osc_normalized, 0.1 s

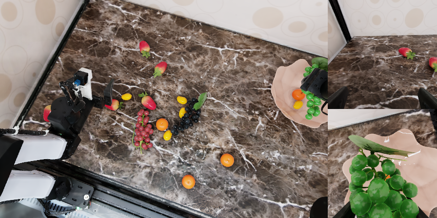R 550 -348 148, 52 -3 -86, -19 -98 -8, 66. L 363 317 106, 97 7 -23, 6 -100 -7, 94. Camera 156 14 748, 27 9 -96, 33 -94 0

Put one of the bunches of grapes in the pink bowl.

[-0.023, -0.065, 0.015, 0.007, 0.000, -0.045, -0.27, 0.000, 0.000, 0.000, 0.000, 0.000, 0.000, -1.00]
